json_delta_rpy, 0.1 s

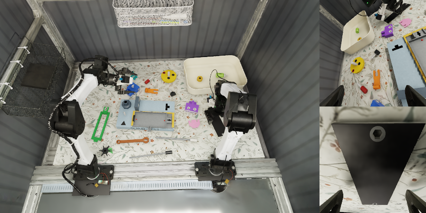R 260 -359 23, -25 -6 -97, 26 -96 -1, 93. L 403 92 204, 11 -88 -46, -85 15 -51, 84. Camera -182 -48 959, 50 1 -86, -3 -100 -3

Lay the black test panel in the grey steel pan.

{"left": {"grip": 0.91}}
